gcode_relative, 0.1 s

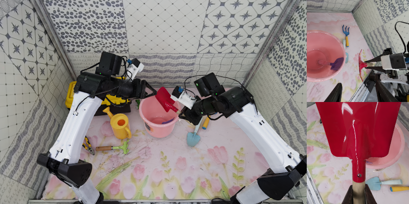R 300 -64 302, 31 50 -81, 85 -52 0, 18. L 336 71 392, 27 -78 -56, -44 -62 65, 55. Camera -108 56 889, 63 0 -78, 0 -100 0

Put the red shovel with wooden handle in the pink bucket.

T1 G91 G1 X0.0 Y0.0 Z0.0 A0.0 B0.0 C0.0 S0.0
T2 G91 G1 X0.0 Y0.0 Z0.0 A0.0 B0.0 C0.0 S56.2
